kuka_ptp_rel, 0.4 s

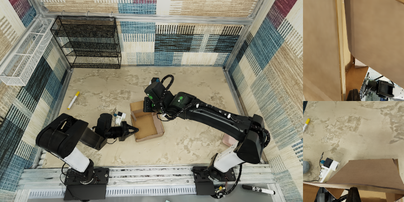R joints 56 87 78 -38 15 45, 272 17 229, 56 39 -73, 20 -92 -34, 0. L joints -24 91 11 49 46 -65, 216 78 57, 25 -90 -36, 10 -35 93, 0. Camera -163 27 882, 57 -3 -82, -2 -100 3

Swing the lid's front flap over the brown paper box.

R: PTP_REL {A1 -6.39, A2 10.95, A3 13.25, A4 -0.87, A5 -3.72, A6 -3.98}
L: PTP_REL {A1 0.00, A2 0.17, A3 0.00, A4 0.06, A5 0.04, A6 -0.08}
